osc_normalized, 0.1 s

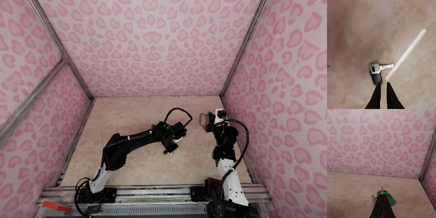R 339 -325 273, 99 14 -1, 14 -99 -1, 1. L 243 -103 63, 8 -13 -99, -84 -54 0, 10. Camera -118 -65 885, 64 0 -77, -1 -100 -1

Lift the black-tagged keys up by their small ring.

[0.000, 0.000, 0.000, 0.000, 0.000, 0.000, 1.00, 0.003, 0.000, -0.018, 0.000, 0.000, 0.000, 0.79]
